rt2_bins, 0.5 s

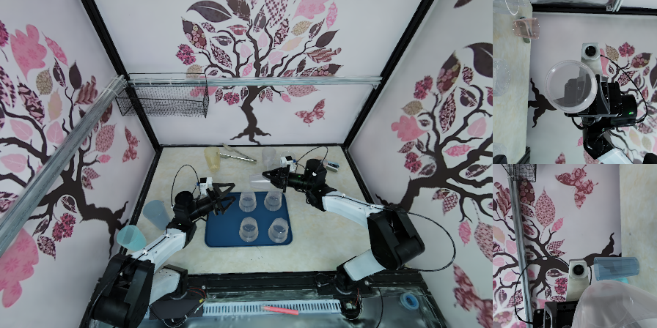R 343 -26 247, 32 94 -9, -6 -7 -100, 7. L 278 108 224, 49 -87 -2, 2 -1 100, 82. Camera -132 69 878, 64 -2 -76, -3 -100 1

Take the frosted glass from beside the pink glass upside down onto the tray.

0 128 128 129 128 128 127 255 129 128 130 128 126 128 22
